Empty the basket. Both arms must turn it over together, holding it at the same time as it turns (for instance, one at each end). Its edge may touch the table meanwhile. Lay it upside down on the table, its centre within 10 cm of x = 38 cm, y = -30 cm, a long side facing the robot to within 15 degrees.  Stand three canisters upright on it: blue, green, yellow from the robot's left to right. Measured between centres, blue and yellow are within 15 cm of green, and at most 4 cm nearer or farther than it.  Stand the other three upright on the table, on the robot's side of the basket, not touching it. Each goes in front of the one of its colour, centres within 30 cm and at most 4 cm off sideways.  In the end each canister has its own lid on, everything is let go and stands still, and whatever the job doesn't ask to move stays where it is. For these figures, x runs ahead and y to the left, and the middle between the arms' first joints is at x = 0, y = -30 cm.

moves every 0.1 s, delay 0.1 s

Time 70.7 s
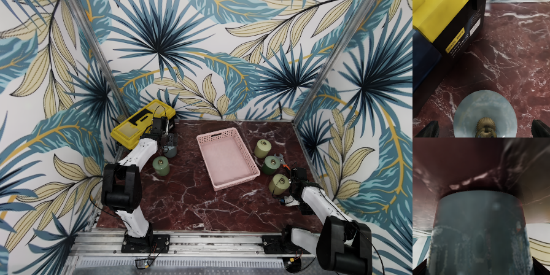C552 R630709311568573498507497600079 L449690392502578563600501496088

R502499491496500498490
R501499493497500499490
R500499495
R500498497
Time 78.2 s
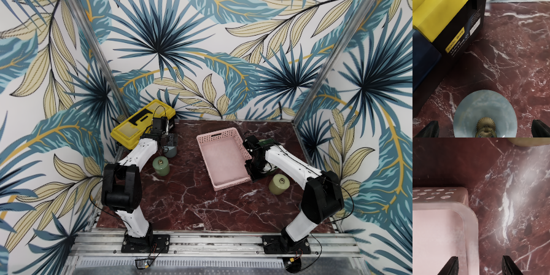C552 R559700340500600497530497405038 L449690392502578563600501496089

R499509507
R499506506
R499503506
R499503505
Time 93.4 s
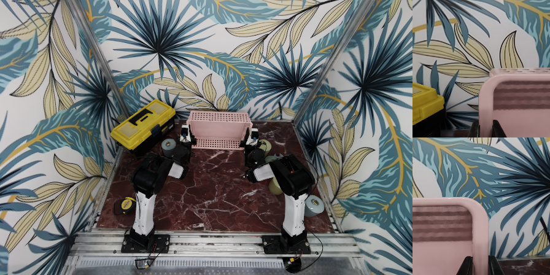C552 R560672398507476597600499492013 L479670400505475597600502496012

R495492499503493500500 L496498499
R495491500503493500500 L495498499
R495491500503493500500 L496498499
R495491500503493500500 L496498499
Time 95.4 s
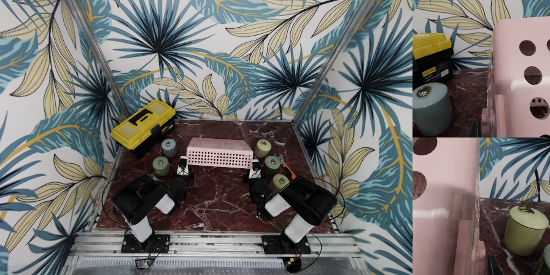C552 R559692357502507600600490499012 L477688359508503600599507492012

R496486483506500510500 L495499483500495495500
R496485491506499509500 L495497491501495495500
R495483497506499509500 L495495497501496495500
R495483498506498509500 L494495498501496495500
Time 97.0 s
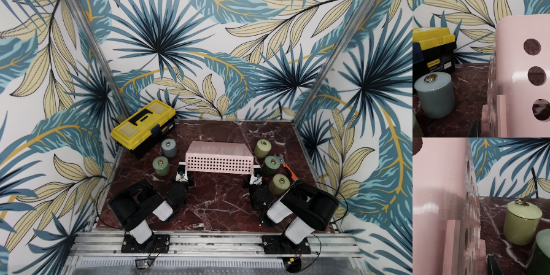C552 R558692351502506600600494498012 L477689353506505600600504494012

R497493500502499505534 L499500500501498499534
R497496498501500505534 L501503499499498499534
R494508494497498504519 L512516493496503499519
R488522490493495502500 L527527488492510499500
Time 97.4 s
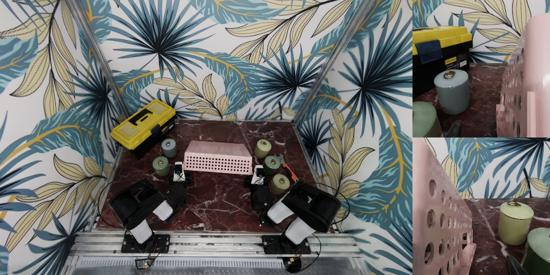C552 R560690351507504600600498493045 L471690353493504600600502507045

R488536486489495501500 L529540484489512500500
R486545485487494500500 L529547482487514500500
R485550488485493499500 L528550484485515500500
R485550490485492500500 L529549487485516499500
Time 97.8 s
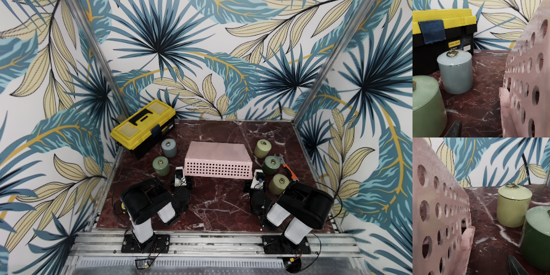C552 R561699347509513599600500491046 L471700349489513599599503511046

R484544493487492501500 L531542491487517498500
R483541494488491501500 L532540492487517498500
R483535495489491500500 L532534493488517498500
R483530497490490499500 L533528495489518498500
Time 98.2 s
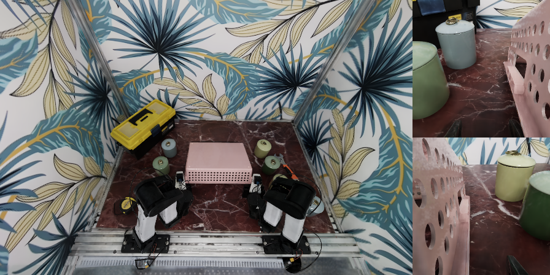C552 R562710344511523597599498489046 L469711346487522597599506512046

R482525497486490499500 L533524495485518497500
R483524496481490499500 L533522495480518498500
R482519496477490500500 L535517495476518496500
R483518495473490500500 L534516495473518496500
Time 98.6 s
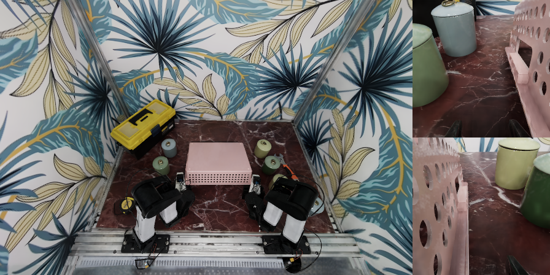C552 R561713344510530595599499489046 L469714346486530595599507512046

R485520495471490499500 L533517493472518496500
R487521493470490498500 L532518491471518496500
R488524491475489497500 L531520489475518497500
R488525489480489497500 L530520489480517496500
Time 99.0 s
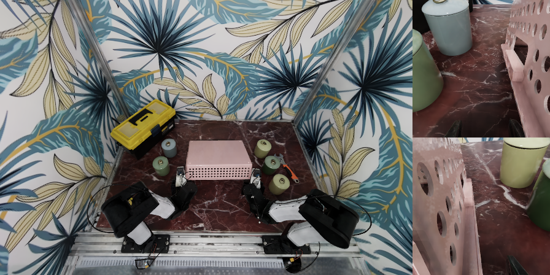C552 R560710346508543590599502490046 L471711348488542590599505511046

R488526489484490497500 L530521488484517496500
R487520492488491499500 L531515491488516494500
R485515495490491501500 L533510494490516493500
R484513496491491501500 L533508495491515492500
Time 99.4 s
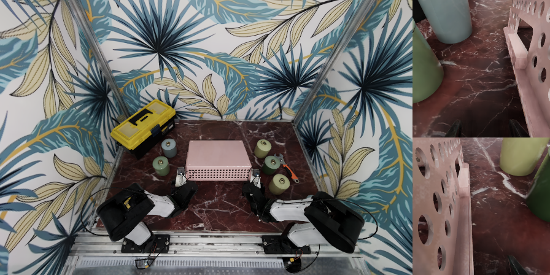C552 R561713344509550586600498491046 L470715346488550586599509509046

R485511497493492501500 L532506496493514492500
R487508497494493501500 L528505497494513492500
R489507497495493501500 L526504497495512493500
R489504497496493501500 L525502498496511493500
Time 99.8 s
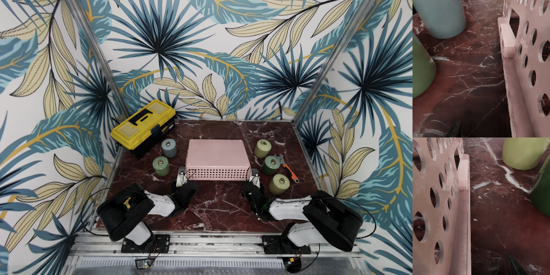C552 R560715344508554584600498492046 L472716345491553584600508506046

R489502499498494501500 L522501498497510494500
R491499500500496501500 L517501498497508496500
R499498501 L504502499498503498500
R502497502502502501500 L499504498
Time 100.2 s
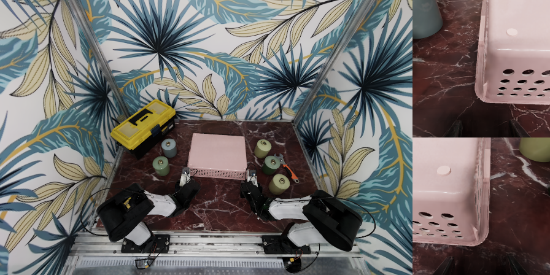C552 R557717343501558581600499500046 L479716345502555583600502496046

R503496502503502501500 L496504498
R503497501502502501500 L495503499
R504498501502502500500 L495503499
R504499500 L495503499
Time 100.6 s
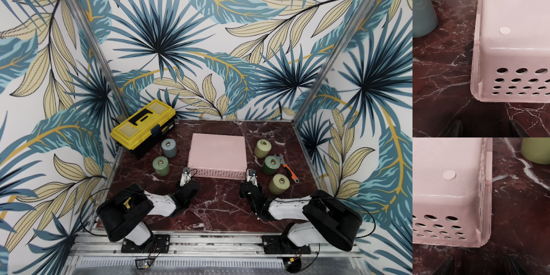C552 R556716343500557582600500500046 L479716345503556583600501495046

R505499500 L495503499
R505500499 L495503499
R504501499 L496503499
R503501499 L496503498
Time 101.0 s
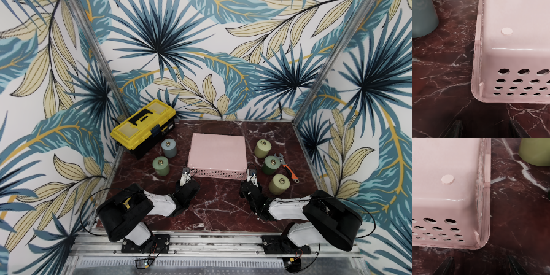C552 R556716343501556583600500499046 L479716345503556583600501495046

R502500499 L497503498
L497502498
L498501500
hold
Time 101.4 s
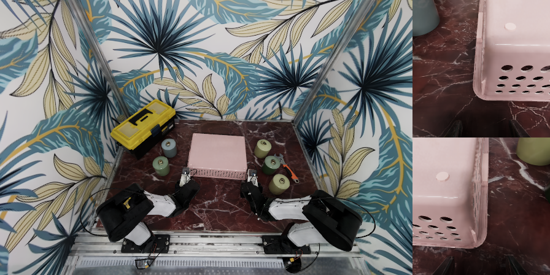C552 R557716343502556583600499498046 L479716345503556583600502495046

hold
R503495497497500498540 L496495497498500503540
R506491494495500496540 L493489494495501505540
R512472491493498495524 L488466497494503505525
R514456491492497495500 L486445502494504503505
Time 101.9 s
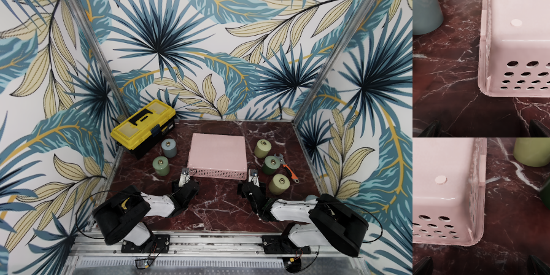C552 R558713342503557582600498498086 L476715344501558581600505496085

R520453488484492495500 L477437511489506501500
R526464483475487493500 L468443513481509502500
R537481476462481491500 L452460518476510503500
R541491469453476491500 L448471519474512502500
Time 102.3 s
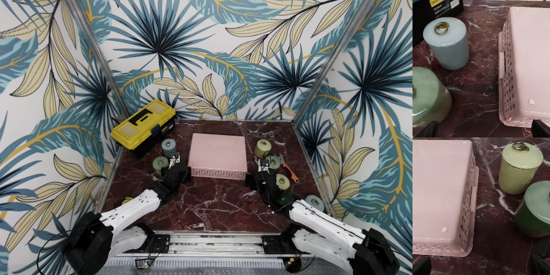C552 R566692343501560580600500499088 L465691352499560580600501501088

R546492468448473493500 L449488520477511501500
R545491468447471497500 L457499522480512499500
R540503473455475500500 L478515513487511498500
R535513477465478502500 L493521507493510497500
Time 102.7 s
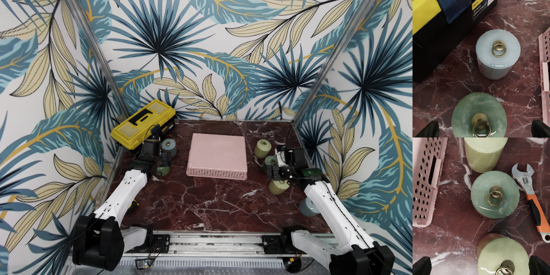C552 R585684343502584554600493507088 L445685362495573568600503504088

R517525477477484504500 L507512501498510497500
R504527484487489505500 L510506500500508497500
R495517490494492506500 L509499502501506498500
R492512494496494506500 L508497503502505498500
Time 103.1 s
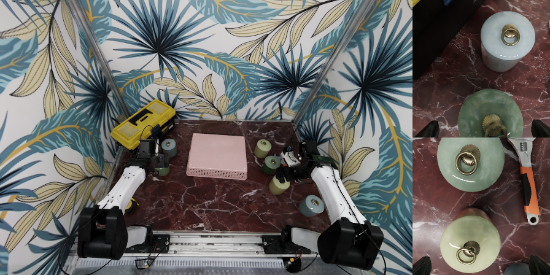C552 R597690337499596528598495519088 L441691362498579562600503500088

R492504499498496505500 L507496503502504498500
R493503500498497505500 L507496503502504498500
R493503499498498505500 L507496503502504498500
R493503499498498505500 L507496503502504498500
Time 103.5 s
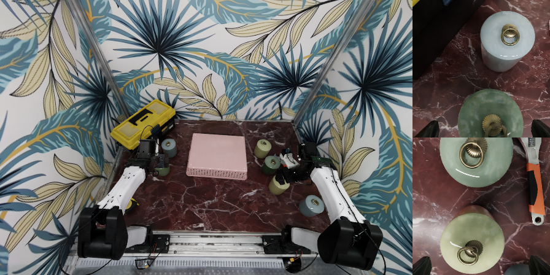C552 R597691337498596528597496522088 L441691362498579562600503499088

R494502499498498504500 L506497503502504498500
R496502498498499503500 L505497502501503499500
R498501498 L503498502
R499500498 L501498501
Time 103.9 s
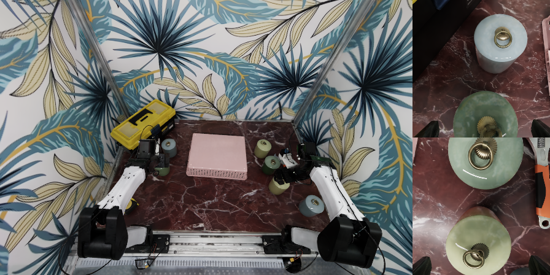C552 R596692337494596527597500524088 L443691363501578563600501496088

L501498501
L500498501
hold
hold
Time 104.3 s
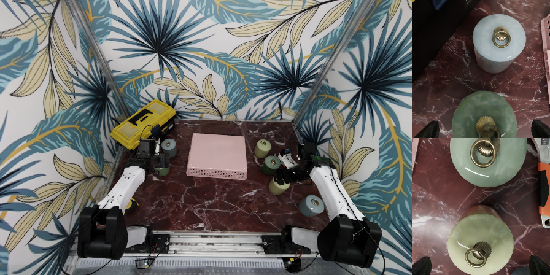C552 R595692336493596525597501524088 L443691363502578563600501496088

hold
R501498501
R501498501
R501498501
R501499501
R501499501
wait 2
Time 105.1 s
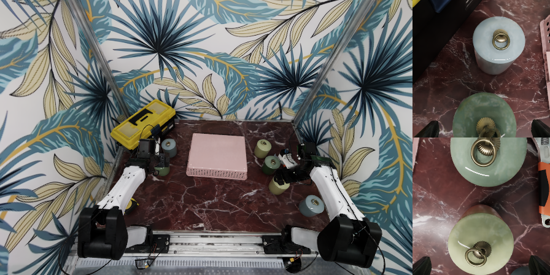C552 R595692336493596525597501524088 L443690363502578563600501496088

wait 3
R501504502501500500500 L500504500501500500500
R502509503502500500500 L501508502
R502519504 L501518502502500499500
R501531503 L500529502
R499536500 L500537499
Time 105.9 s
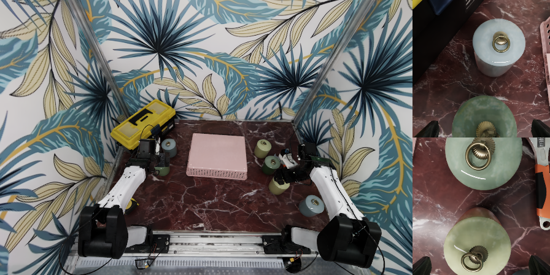C552 R596694337494596527597500523088 L443692364502577564600501496088

R499535501 L500535499
R499527501 L500527499502500500500
R499521501501499500500 L500520500502500500500
R499513501 L500512500
